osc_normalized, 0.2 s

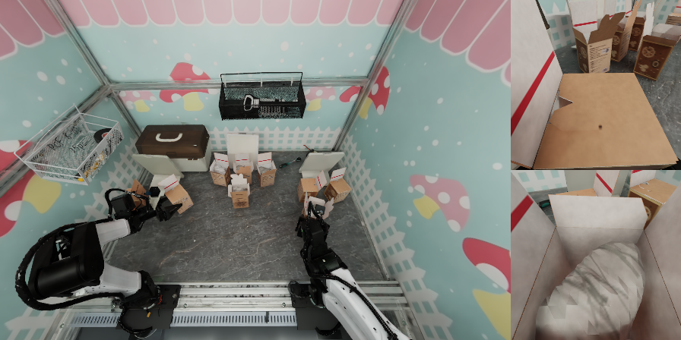R 253 -310 89, 83 -25 -50, -30 -95 -1, 69. L 343 281 99, 65 -70 -30, -73 -68 0, 70. Camera -55 -76 795, 63 0 -77, 0 -100 0

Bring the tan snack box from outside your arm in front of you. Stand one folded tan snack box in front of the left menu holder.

[-0.016, 0.141, 0.018, 0.007, -0.024, 0.233, -0.35, 0.010, 0.085, -0.054, -0.016, 0.007, 0.098, -0.34]
